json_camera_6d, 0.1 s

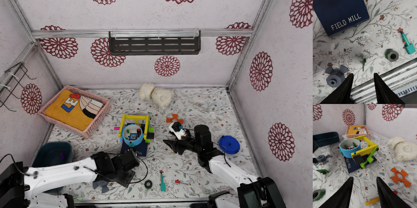R 59 156 843, -77 -15 62, 55 -65 53, 50. L -138 321 799, 13 45 88, 88 35 -31, 45. Camera 900, 0 -65 -76
{"right": {"position": [0.059, 0.156, 0.843], "rotation": [-0.320, -0.749, -0.580, 0.549, -0.645, 0.531], "gripper": 0.050}, "left": {"position": [-0.138, 0.321, 0.799], "rotation": [0.451, -0.821, 0.350, 0.882, 0.352, -0.312], "gripper": 0.045}}

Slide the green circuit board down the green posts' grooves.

{"right": {"position": [0.059, 0.156, 0.843], "rotation": [-0.320, -0.749, -0.580, 0.548, -0.646, 0.532], "gripper": 0.050}, "left": {"position": [-0.139, 0.328, 0.818], "rotation": [0.442, -0.822, 0.359, 0.890, 0.354, -0.286], "gripper": 0.045}}
